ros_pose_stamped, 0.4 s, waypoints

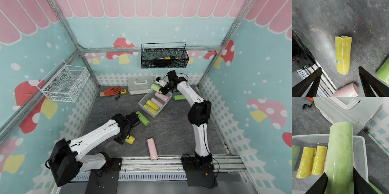R 529 -95 152, 36 46 -81, 78 -62 -1, 37. L 160 193 100, 6 17 -98, 90 -43 -2, 86. Camera -54 42 797, 62 -1 -78, -1 -100 0
right_pose: {position: {x: 0.5290, y: -0.0950, z: 0.1517}, orientation: {x: -0.858, y: -0.412, z: -0.274, w: 0.135}}
right_gripper: {position: 0.0367}
left_pose: {position: {x: 0.1600, y: 0.1930, z: 0.0997}, orientation: {x: -0.844, y: -0.529, z: -0.069, w: 0.057}}
left_gripper: {position: 0.0858}

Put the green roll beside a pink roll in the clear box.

right_pose: {position: {x: 0.5233, y: -0.1015, z: 0.0855}, orientation: {x: -0.873, y: -0.413, z: -0.230, w: 0.116}}
right_gripper: {position: 0.0240}
left_pose: {position: {x: 0.1683, y: 0.1970, z: 0.0426}, orientation: {x: -0.845, y: -0.528, z: -0.073, w: 0.047}}
left_gripper: {position: 0.0856}
